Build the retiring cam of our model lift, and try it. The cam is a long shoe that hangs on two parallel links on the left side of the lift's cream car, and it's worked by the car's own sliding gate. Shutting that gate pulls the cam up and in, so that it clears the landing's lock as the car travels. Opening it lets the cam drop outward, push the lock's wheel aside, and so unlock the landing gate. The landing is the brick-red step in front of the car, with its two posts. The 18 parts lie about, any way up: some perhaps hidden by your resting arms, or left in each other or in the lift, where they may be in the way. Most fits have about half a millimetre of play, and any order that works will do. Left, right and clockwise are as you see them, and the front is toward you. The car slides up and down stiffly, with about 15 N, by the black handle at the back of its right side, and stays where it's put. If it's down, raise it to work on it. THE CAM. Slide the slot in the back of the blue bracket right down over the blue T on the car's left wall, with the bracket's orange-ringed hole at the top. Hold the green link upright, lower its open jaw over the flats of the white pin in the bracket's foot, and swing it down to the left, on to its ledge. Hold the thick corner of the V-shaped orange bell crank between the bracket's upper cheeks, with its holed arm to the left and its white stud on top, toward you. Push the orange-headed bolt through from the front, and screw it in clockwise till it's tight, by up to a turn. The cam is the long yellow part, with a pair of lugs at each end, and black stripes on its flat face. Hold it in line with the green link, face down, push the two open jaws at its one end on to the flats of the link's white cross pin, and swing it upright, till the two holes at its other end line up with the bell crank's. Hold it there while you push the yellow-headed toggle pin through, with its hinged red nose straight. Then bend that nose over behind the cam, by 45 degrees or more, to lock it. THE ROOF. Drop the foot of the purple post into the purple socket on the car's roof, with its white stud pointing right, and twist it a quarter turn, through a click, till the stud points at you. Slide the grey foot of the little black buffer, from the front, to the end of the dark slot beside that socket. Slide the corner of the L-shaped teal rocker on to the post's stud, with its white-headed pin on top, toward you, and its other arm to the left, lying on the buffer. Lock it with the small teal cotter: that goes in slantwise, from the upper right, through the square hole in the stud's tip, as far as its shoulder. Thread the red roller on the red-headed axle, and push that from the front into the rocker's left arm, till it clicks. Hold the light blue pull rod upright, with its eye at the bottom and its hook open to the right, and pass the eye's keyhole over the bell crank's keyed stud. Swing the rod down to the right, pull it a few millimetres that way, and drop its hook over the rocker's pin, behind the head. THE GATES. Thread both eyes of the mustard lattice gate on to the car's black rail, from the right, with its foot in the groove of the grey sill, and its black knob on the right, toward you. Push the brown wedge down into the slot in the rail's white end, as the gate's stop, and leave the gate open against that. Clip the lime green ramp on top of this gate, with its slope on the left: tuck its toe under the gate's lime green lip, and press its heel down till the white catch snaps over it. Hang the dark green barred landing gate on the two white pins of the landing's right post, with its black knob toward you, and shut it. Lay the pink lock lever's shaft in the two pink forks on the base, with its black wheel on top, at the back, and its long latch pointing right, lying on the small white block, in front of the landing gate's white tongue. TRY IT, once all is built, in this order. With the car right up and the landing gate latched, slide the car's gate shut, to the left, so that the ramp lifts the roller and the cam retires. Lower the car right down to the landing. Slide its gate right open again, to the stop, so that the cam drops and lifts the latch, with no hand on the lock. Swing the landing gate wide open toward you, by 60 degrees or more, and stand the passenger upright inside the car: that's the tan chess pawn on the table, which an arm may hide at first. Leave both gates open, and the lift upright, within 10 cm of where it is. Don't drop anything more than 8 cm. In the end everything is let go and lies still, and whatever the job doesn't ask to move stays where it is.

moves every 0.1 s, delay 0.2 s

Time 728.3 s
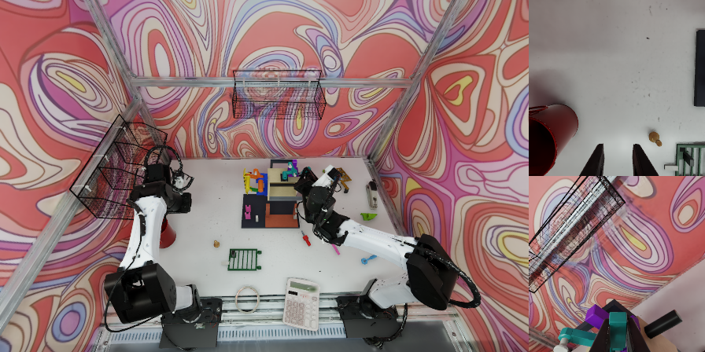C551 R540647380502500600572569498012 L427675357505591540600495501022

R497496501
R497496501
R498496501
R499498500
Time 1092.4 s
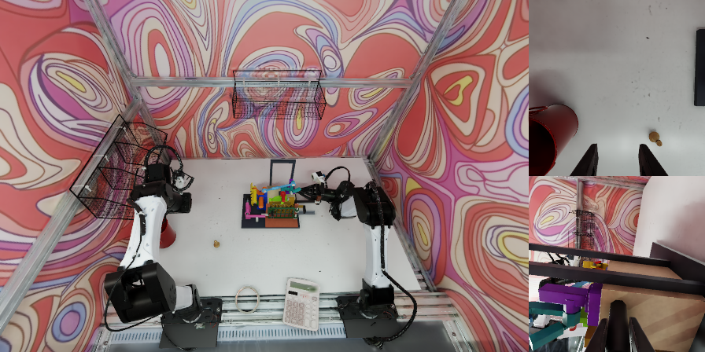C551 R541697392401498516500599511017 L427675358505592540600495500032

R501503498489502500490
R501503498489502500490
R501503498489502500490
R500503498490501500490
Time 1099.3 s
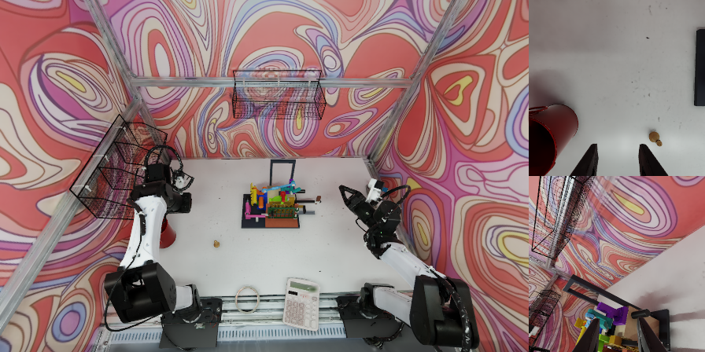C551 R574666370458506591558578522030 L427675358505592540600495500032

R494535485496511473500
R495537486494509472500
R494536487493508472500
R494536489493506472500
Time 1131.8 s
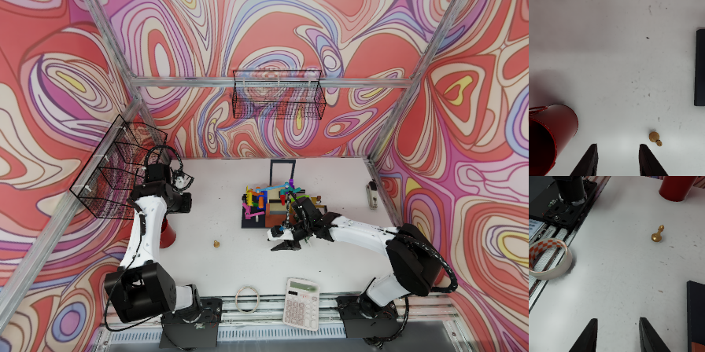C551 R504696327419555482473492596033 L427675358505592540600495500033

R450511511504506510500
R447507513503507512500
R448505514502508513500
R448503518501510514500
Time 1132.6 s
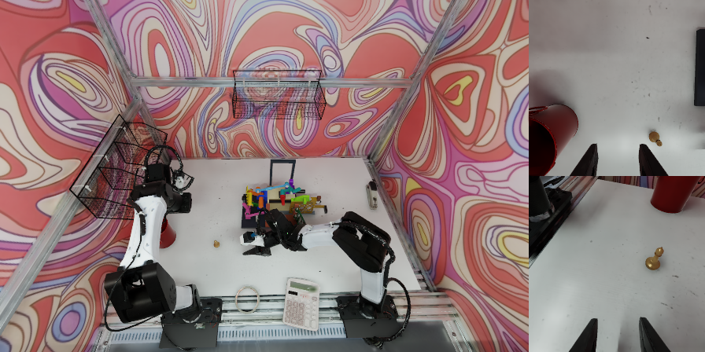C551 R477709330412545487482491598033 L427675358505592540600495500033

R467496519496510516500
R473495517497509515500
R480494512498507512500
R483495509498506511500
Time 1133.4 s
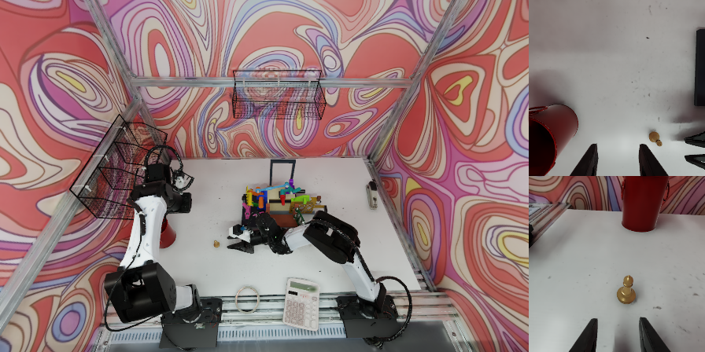C551 R464711337404529496495497600033 L427675358505592540600495500033

R489500506498505509500
R490499504498504508500
R492498503499503507500
R494498501500503506500
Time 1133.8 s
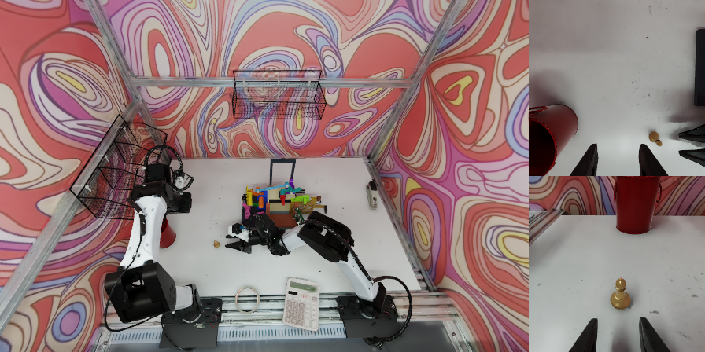C551 R462713339403525498498500600033 L427675358505592540600495500033

R495498501501502505500
R496500500501502504500
R496501500500502504500
R497501500500502504500
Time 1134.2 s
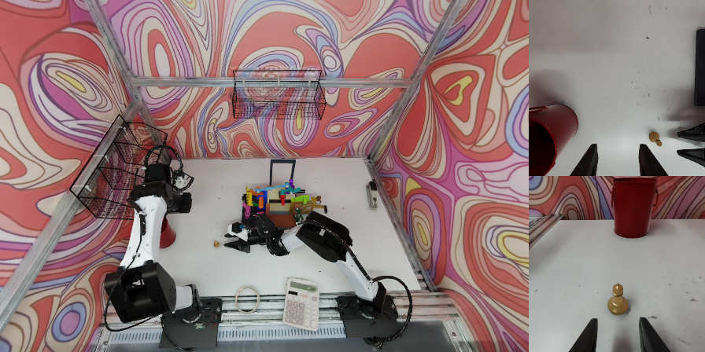C551 R461712339403524498499500600033 L427675358505592540600495500033

R497501500500502503500
R498497501501501503500
R499495501502501503500
R500496501
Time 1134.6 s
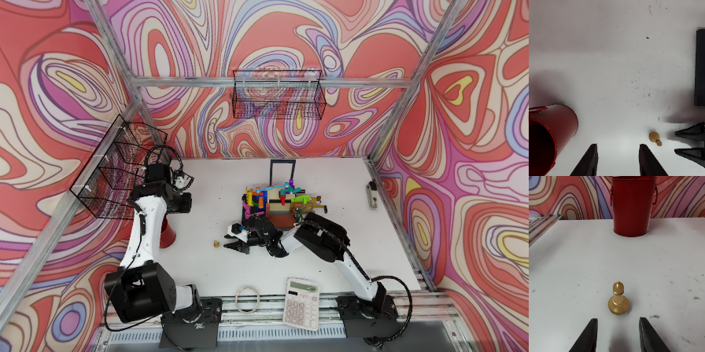C551 R460713339402522500500501600033 L427675358505592540600495500033

hold
R501502499
R501503499
R501504499
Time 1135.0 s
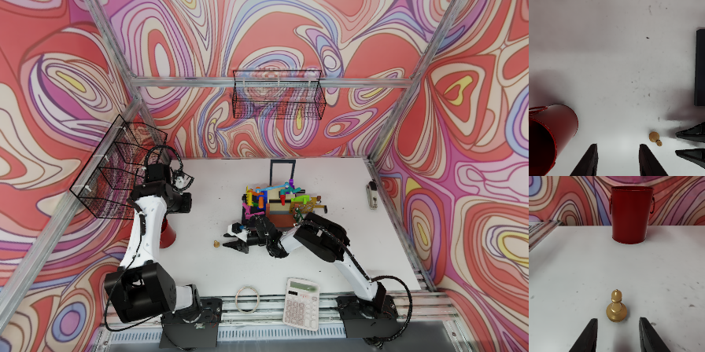C551 R460711339402519500500499600033 L427675358505592540600495500033

R501504499
R493505498
R487505498
R485504499
R485502500499499500500
R487502501
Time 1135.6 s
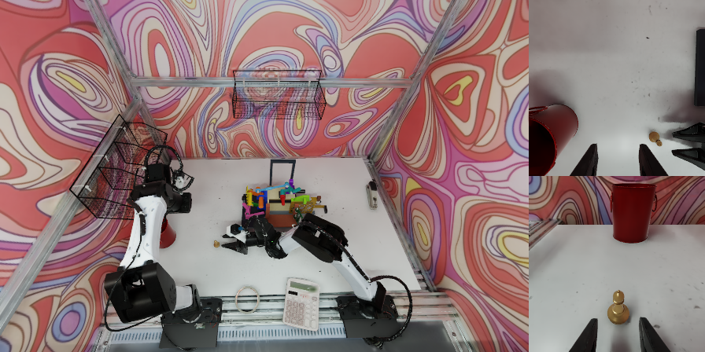C551 R457713338402519500499499600033 L427675358505592540600495500033

R488503502
R490503501
R490502500
R490502501
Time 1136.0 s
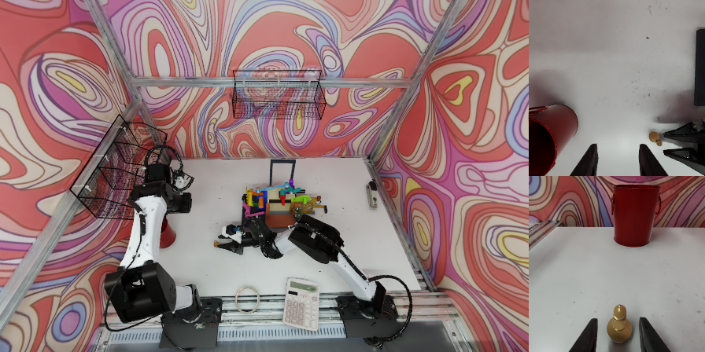C551 R454714338402519499499499600033 L427675358505592540600495500033

R490503501
R493503501
R496503501
R498501502
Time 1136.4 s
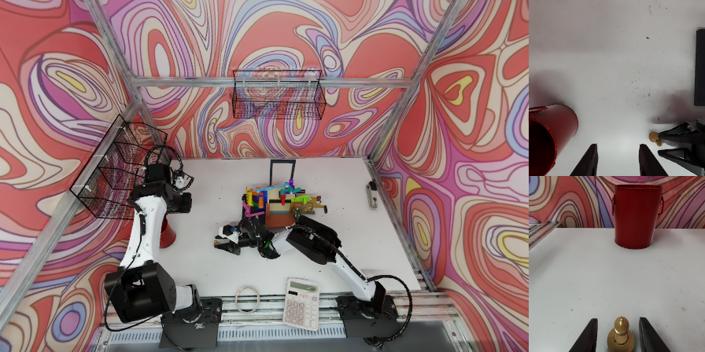C551 R451714338402519499499499600033 L427675358505592540600495500033

R498500502
R498500502
R498500502
R498500502
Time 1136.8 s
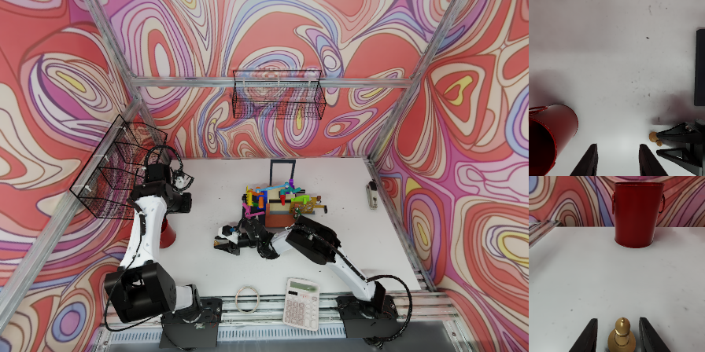C551 R451714338402519499499499600033 L427675358505592540600495500033

hold
hold
hold
hold
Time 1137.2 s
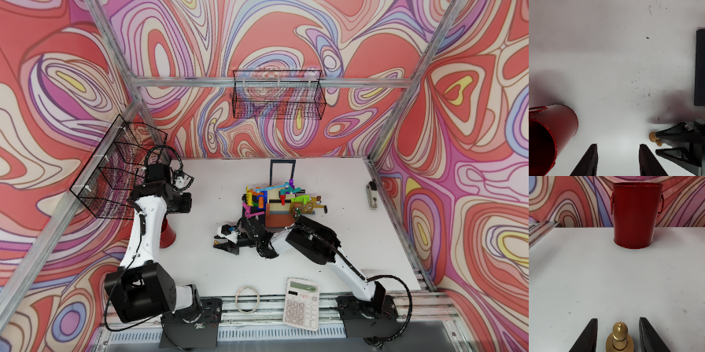C551 R450714339402520499499500600033 L427675358505592540600495500033

hold
hold
hold
R500499500501500500466
R500499500501500500466
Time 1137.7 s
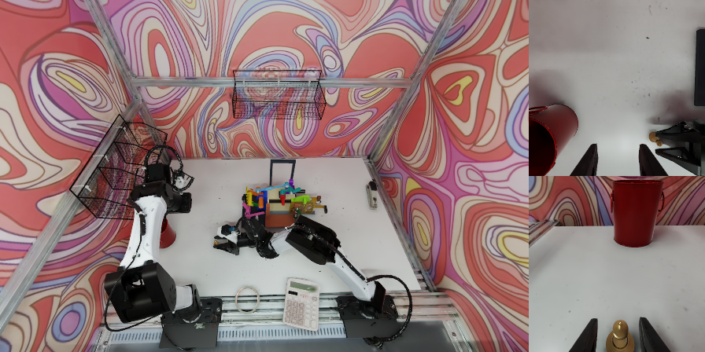C551 R450715339402520499499500600033 L427675358505592540600495500033

R500499500500500500485
R500499500501500500485
R500499500500499500485
hold
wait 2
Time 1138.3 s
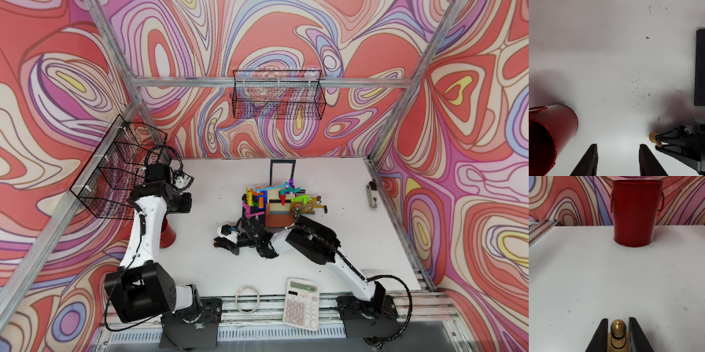C551 R450715339402520499499500600016 L427675358505592540600495500033

hold
R501489500
R501478500
R508473493501502499490
R516468486501504498490
R527466480503508498490
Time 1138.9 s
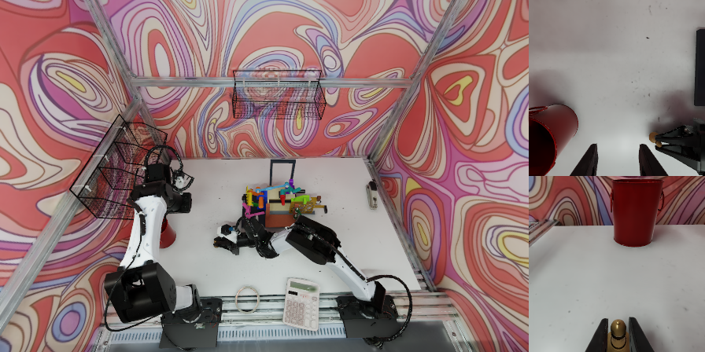C551 R450715339402521499499501600016 L427675358505592540600495500033

R532466476505509499490
R535470477506511499490
R537468488507514500490
R538463498508516502490
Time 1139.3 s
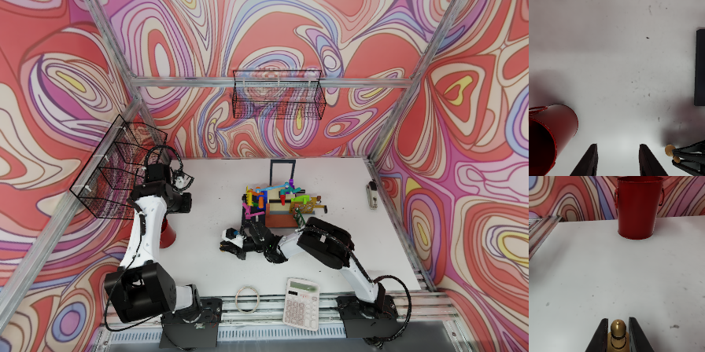C551 R461710330404529505506502600016 L427675358505592540600495500033

R539458505508518504490
R540449516509521507490
R542444524509524508490
R540440533509526510490
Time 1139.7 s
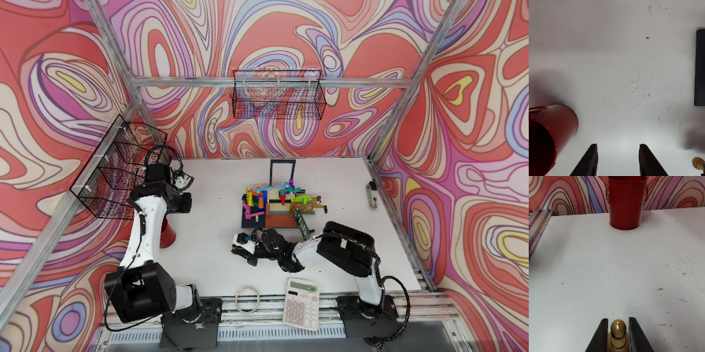C551 R472705329407532519519497598016 L427675358505592540600495500033

R540439539508527511490
R540443541506527511490
R542448542504528510490
R542453538503528510490
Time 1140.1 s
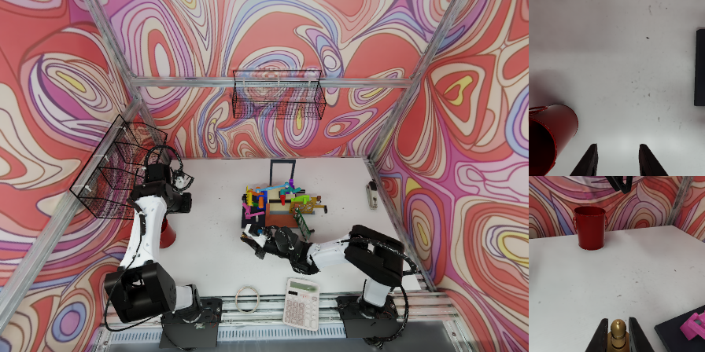C551 R483686338413520545544490589016 L427675358505592540600495500033

R541456534503528510490
R541465527503528509490
R541472521502529509490
R539490508501529506490
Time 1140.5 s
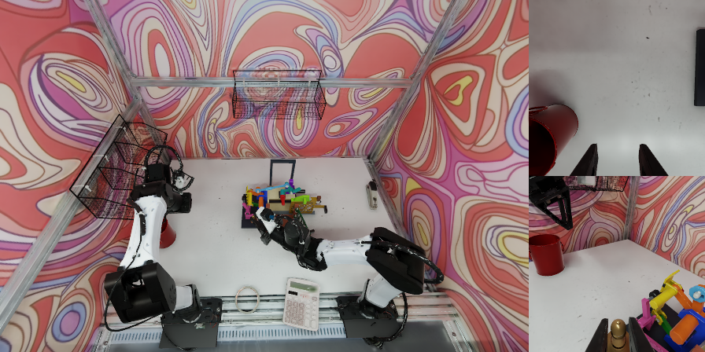C551 R492674349426511566566491575016 L427675358505592540600495500033

R539506497500530504490
R533520486500526502490
R530524484501523501490
R528529487501521501490
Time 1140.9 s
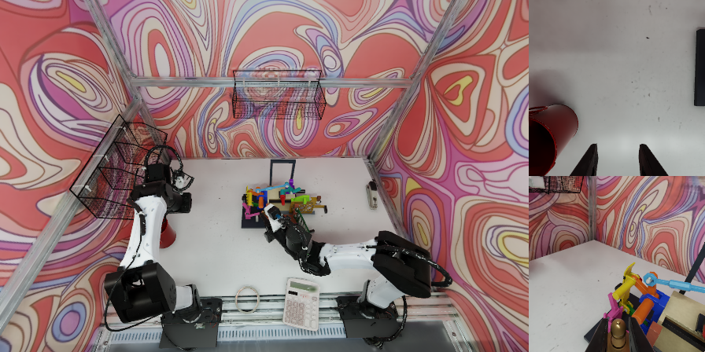C551 R501676349444510583582490556016 L427675358505592540600495500033

R523522491501516501490
R524522495501517502490
R525522498501518503490
R526528497501519502490
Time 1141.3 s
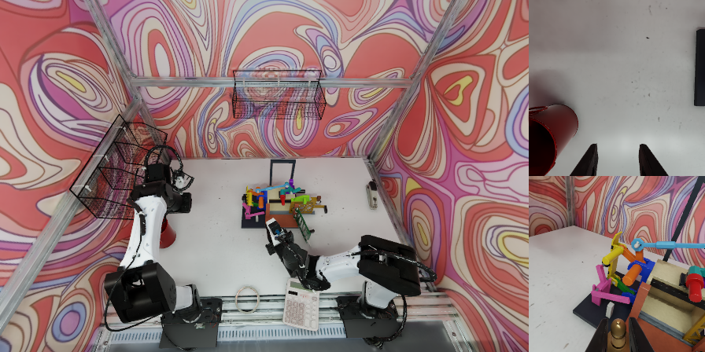C551 R506686345458512590589485544016 L427675358505592540600495500033

R527530507501522504490
R528526518502525507490
R522512518502521509490
R518503525503520512490
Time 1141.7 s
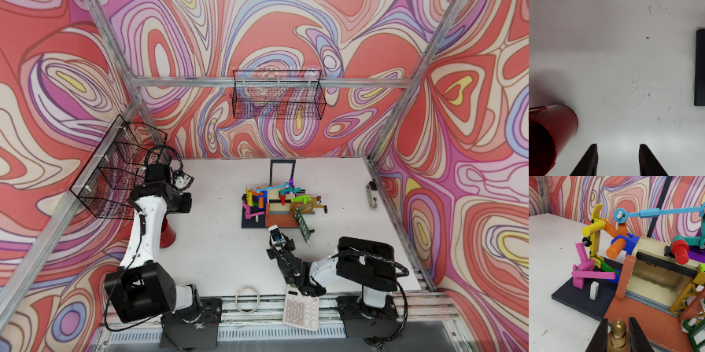C551 R511699345475514596594480528016 L427675358505592540600495500033

R518499533504522515490
R516501529503518512490
R518506527502517510490
R518505526503516511490
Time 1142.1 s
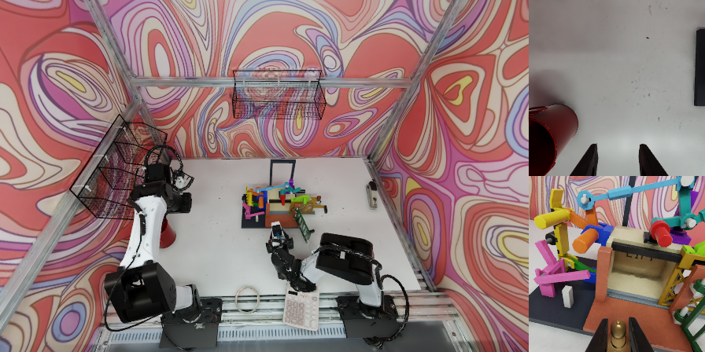C551 R514702355492510599599487509016 L427675358505592540600495500033

R514506527503515511490
R512508526503514509490
R506508521502510507490
R499509518502506505490
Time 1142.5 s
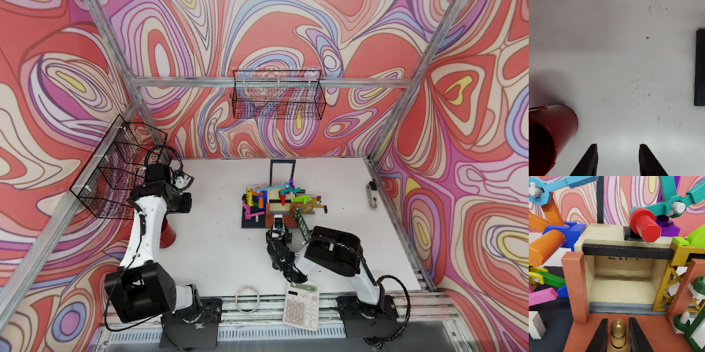C551 R517705363505509599600494495016 L427675358505592540600495500033

R499506511501503503490
R501505512501502502490
R502502514
R501502516
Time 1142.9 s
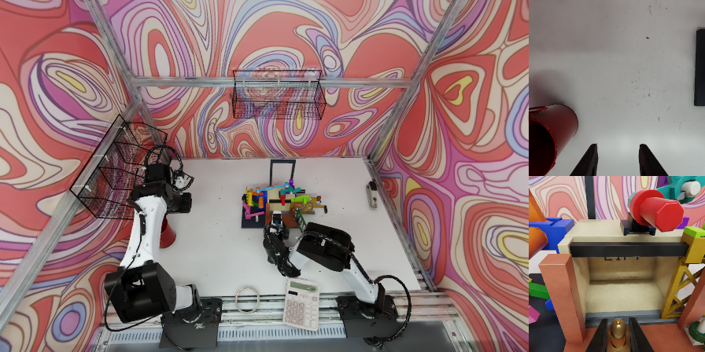C551 R516708367509508599600497491016 L427675358505592540600495500033

R502502514
R501502511
R501501510
R501501510
